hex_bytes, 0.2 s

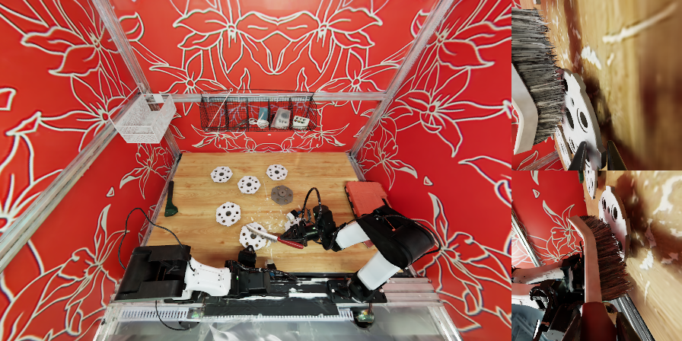R 111 714 231, -97 20 -15, 21 97 -10, 30. L -28 764 202, 17 57 80, -13 82 -56, 15. Camera 791, -1 76 64, 100 1 0

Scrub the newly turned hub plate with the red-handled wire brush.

8727C68917F18197F9FFF8137F97FE81A81880CE27
